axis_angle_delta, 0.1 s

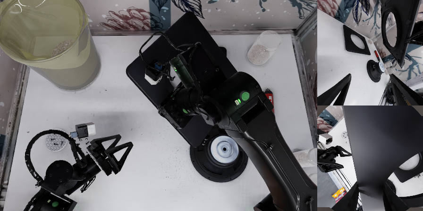R 325 -14 298, 19 43 -88, 77 -62 -14, 48. L 252 116 185, 63 -75 -19, -38 -52 76, 86. Camera 147 2 848, 31 1 -95, 0 -100 -1

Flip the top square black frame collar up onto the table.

right position: -1.3 2.0 5.2; rotation: 0.78 -0.13 -0.61 11.5; gripper: 0.3
left position: -0.5 -0.6 0.5; rotation: -0.77 0.30 -0.56 6.6; gripper: 8.5
